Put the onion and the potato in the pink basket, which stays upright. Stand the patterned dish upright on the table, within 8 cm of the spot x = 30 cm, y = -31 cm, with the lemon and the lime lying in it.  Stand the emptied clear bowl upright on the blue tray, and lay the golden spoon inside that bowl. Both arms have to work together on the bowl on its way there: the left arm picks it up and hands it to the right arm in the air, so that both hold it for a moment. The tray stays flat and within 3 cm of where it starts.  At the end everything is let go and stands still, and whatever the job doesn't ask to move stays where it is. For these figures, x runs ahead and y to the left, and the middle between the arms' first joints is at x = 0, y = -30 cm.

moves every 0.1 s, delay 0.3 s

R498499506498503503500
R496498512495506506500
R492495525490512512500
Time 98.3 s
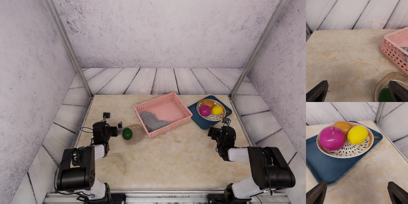C548 R606708381524545586597496475095 L439701386510539592600495491095

R489493535486518517500
R489498537481523521500
R490506532476526524500
R491514525471527525500
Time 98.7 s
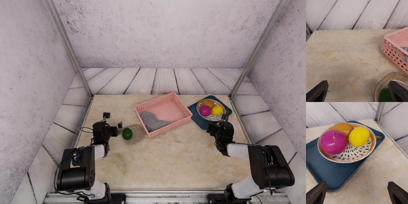C548 R603703390526551582595504468095 L439701386510539592600495491095

R490517520469527525500
R489517516469527524500
R486517512470526524500
R485517505472522522500
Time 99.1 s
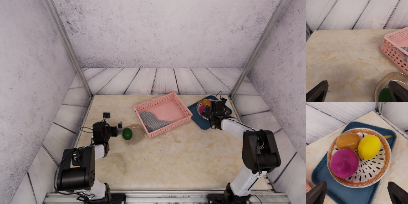C548 R599699408527570566582519446095 L439701386510539592600495491095

R486516498473519520500
R490516490476515515500
R493514486480512512500
R496515480483508507500
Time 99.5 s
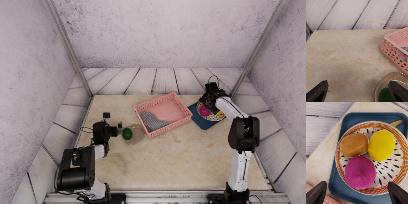C548 R596698420522584549565524428095 L439701386510539592600495491095

R499513480487505504500
R501511482490503501500
R502509487493502500500
R502507492495502500500
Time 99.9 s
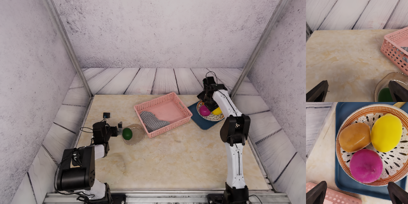C548 R592699421516592536555522420095 L439701386510539592600495491095

R502507493496502500500
R502506495497501500500
R502504497
R501504499
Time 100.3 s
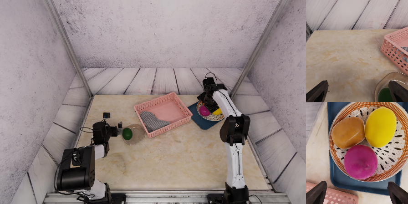C548 R592700418516594531554518418095 L439701386510539592600495491095

R501503499
R500503500
hold
hold
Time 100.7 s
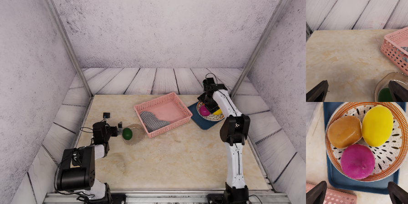C548 R593701417516594529553517417095 L439701386510539592600495491095

hold
R502510504
R504520507
R506531511
R507538514
R506536515
R505531516
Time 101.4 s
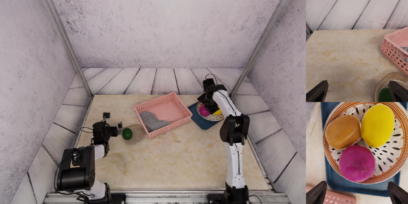C548 R594706418516595528552516416095 L439701386510539592600495491095

R503521514
R502515513503498500500
R501509509
R500504506
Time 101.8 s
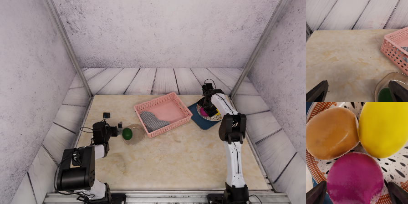C548 R596716421516595526552514416095 L439701386510539592600495491095

R500501504501499499494
R500501503501499499494
R500500503501499499487
R500500503501499499487
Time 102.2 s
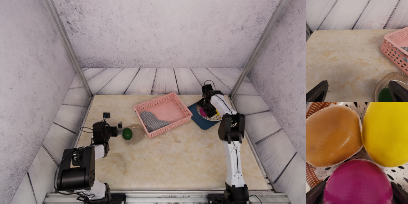C548 R596719422516595527552515416094 L439701386510539592600495491095

R500499503501499499487
R500500503501499500487
R500500502501499500487
R500499502501500500487
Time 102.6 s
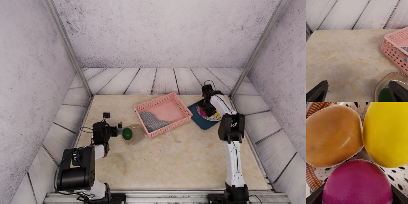C548 R596719423516595528552515416081 L439701386510539592600495491095

R500499501500500500494
R500500500500500500494
R500500500500500500494
R500500500500500500504
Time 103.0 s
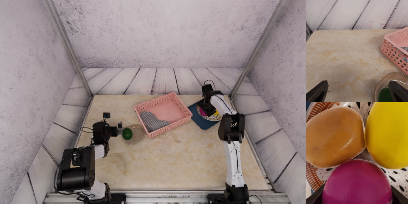C548 R596719423516595528553516417080 L439701385510539592600495491095

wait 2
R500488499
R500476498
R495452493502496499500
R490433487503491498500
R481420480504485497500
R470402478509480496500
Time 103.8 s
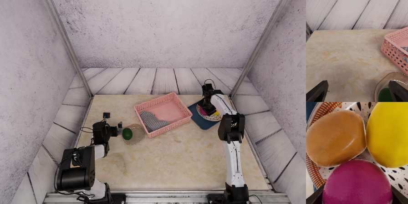C548 R596717424516594529553516417080 L439701385510539592600495491095

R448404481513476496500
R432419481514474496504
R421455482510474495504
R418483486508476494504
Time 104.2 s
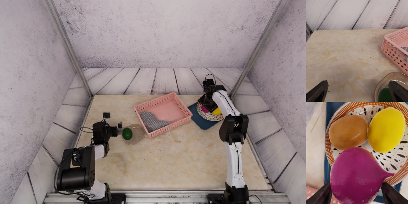C548 R591701420515593533564516425075 L439701385510539592600495491095

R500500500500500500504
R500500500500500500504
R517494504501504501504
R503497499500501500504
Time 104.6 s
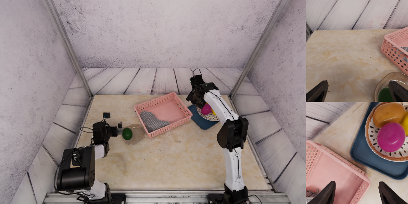C548 R563689414506590543584519449065 L439701385510539592600495491095

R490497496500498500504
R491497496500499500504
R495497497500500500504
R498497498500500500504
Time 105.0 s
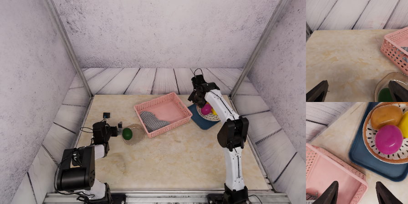C548 R570688416508590543581519444057 L439701385510539592600495491095

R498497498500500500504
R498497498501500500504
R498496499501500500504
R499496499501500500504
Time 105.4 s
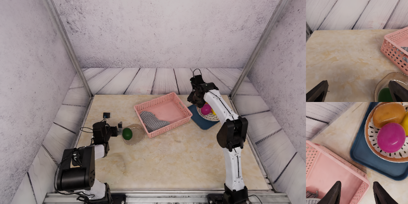C548 R569688415508590543581519445049 L439701385510539592600495491095

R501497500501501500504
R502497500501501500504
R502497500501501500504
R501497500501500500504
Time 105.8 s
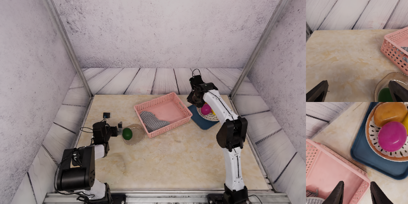C548 R568688415508590543582519446040 L439701385510539592600495491095

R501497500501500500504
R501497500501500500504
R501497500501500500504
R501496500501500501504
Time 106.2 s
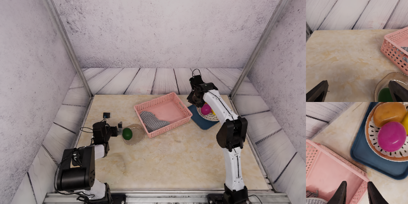C548 R568688415508590543582519445031 L439701385510539592600495491095

R501495501501500501504
R500494501501500501504
R500495501501500501504
R500495501501500501504
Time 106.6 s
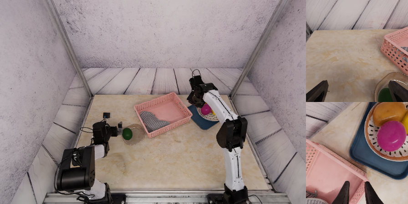C548 R568689415508590542582518445022 L439701385510539592600495491095

R500495501501500501504
R499495501501500501504
R499497501501500501504
R499498501501500500504
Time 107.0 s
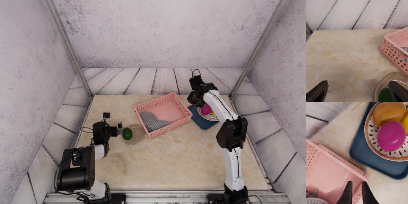C548 R568689415508590543582518445014 L439701385510539592600495491095

R499499500500500500504
R499500500500500500504
R500500500500500500504
R500502500500500500504
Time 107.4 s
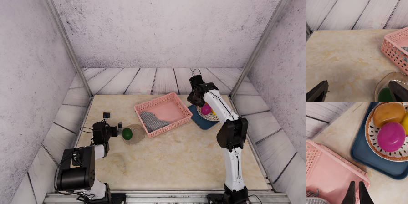C548 R568688415508590543582519445005 L439701385510539592600495491095

R500502499499500500504
hold
R506504500499504503540
R512507501498508506540
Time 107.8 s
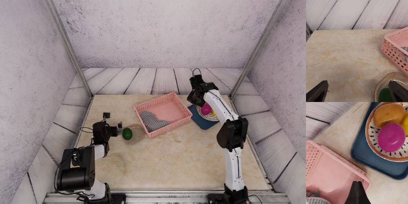C548 R568687415508589544581520445000 L439701385510539592600495491095

R524513502496516511540
R536518503495523516540
R543523504493528520540
R543529503492530522528
R539534503491530523512
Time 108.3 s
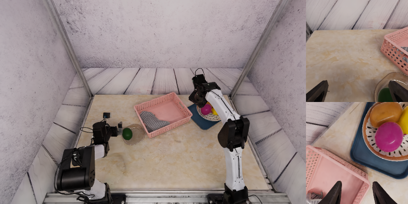C548 R572687416506590543575525438058 L439701385510539592600495491095

R534538503489529523500
R527541503489526521500
R522539501489522519500
R514535498490517515500
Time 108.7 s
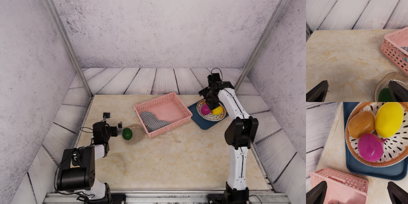C548 R589689418500591541545536418095 L439701385510539592600495491095

R509529498492512512500
R502525498493507508500
R497524498493503505500
R496524498493501503500
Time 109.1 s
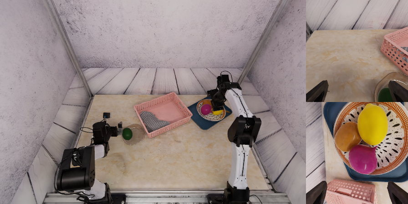C548 R600694419493593537516538409095 L439701385510539592600495491095

R497524498493500502500
R498525497493500502500
R498525496493500501500
R498523496494499501500
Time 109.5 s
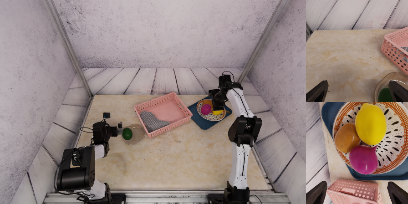C548 R600694420492592538512538408095 L439701385510539592600495491095

R499515496496499501500
R499507497
R500504498
R500503498
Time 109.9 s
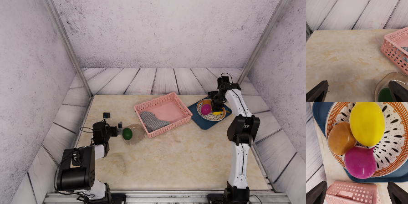C548 R599699419490594533511534407095 L439701385510539592600495491095

R501503498
R501502499
R501498501
R500497502
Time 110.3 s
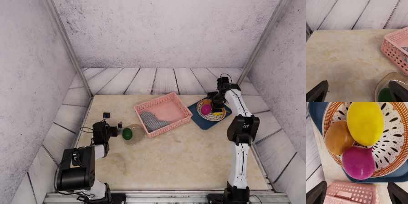C548 R599700419490594532511533406095 L439701385510539592600495491095

R500497502
R500497502
R500497502
R500497502
R500497502
R501497502
R500497502
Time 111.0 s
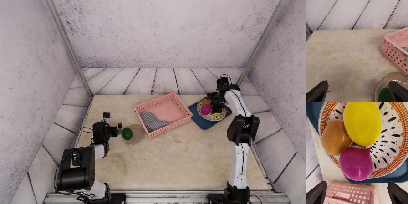C548 R599701418490594531512532406095 L439701385510539592600495491095

R500498501
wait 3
R500511504500499499500
R499521508500497498500
R498532511500497498500
R497542511499497498500
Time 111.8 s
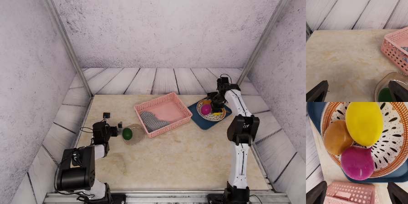C548 R599700419490594532512533406095 L439701385510539592600495491095

R496544510498498498500
R496541511
R496531511
R496525508
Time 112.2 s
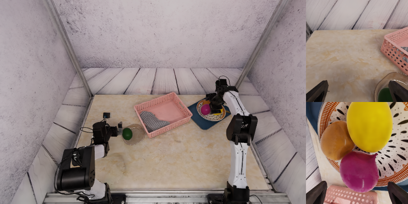C548 R599707421490594533514534407095 L439701385510539592600495491095

R497517504
R497512502
R498510499499499498491
R498510498498499499491
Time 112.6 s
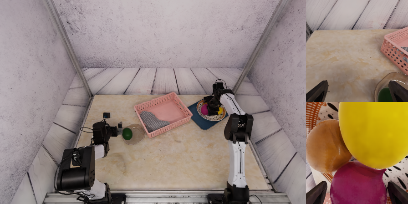C548 R598715425490594533515534407095 L439701385510539592600495491095

R498510497498499499482
R498510497498500499482
R498509497498500499482
R498509497498500499482
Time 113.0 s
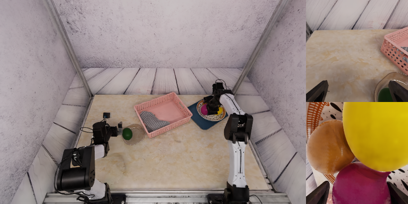C548 R598715425490594534515535408083 L439701385510539592600495491095

R498509496497500499482
R498508496497500499491
R498508496498500499491
R498508496498500500491
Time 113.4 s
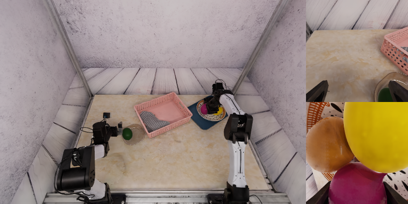C548 R598716426490593534516535408073 L439701385510539592600495491095

R498508496
R498508496
R498508496
R498508496
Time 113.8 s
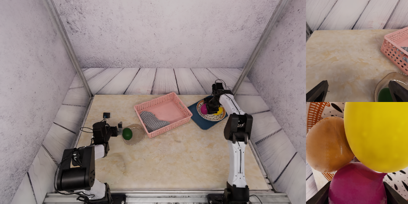C548 R598716426491593534516535408073 L439701385510539592600495491095

R498508496
R498508496
R498508496
R498508496497500500506
R498508496
R498508496
R498508496
R498508496
R498508496
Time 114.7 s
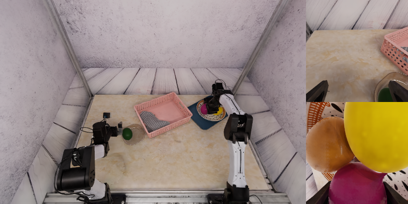C548 R598716426491593534516535408073 L439701385510539592600495491095

R498508496
R498508496
R498508496
R498508496
R498508496
R498508496
R498508496
R499504498498500500500
R500499499499500500500
R500491499
R501483499
R501476498
R501470497
R501475497
R501483497
R501490497
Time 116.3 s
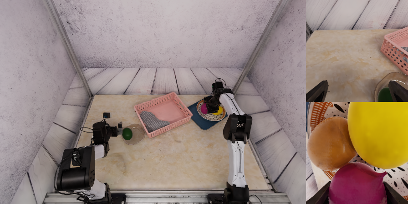C548 R598713426491594533516534407073 L439701385510539592600495491095

R501491498
R501491500
R501491501
R501493501
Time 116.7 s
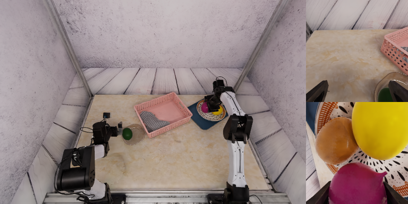C548 R598710425491594532516534407073 L439701385510539592600495491095

R501495501
R501496501
R501497501
R501497501
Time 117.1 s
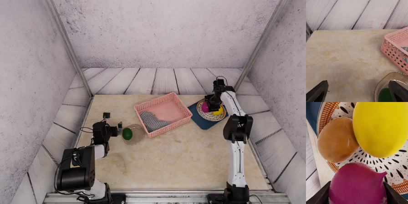C548 R598709425491594533516534407073 L439701385510539592600495491095

R501497501
hold
hold
hold
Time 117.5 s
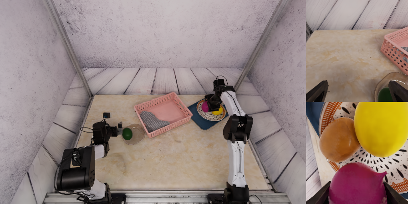C548 R598708425491594533516534407073 L439701385510539592600495491095

R498490496502498498500
R496480493503495497500
R487458486506487493500
R478432483510481490500
R464416480514475487500
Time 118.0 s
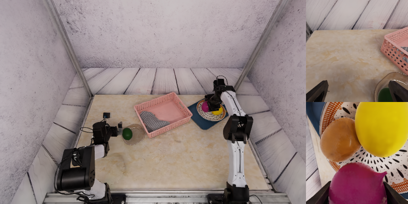C548 R598709425491594532517533407073 L439701385510539592600495491095

R454413478515471485500
R441436478513470484500
R433459482510471483500
R428488488508473483500
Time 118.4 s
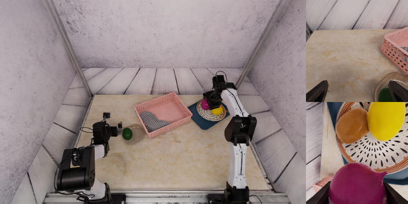C548 R589689420493591541540540418073 L439701385510539592600495491095

R426502496509474484500
R429511503511476484500
R431511511514477486500
R434519518516477487500
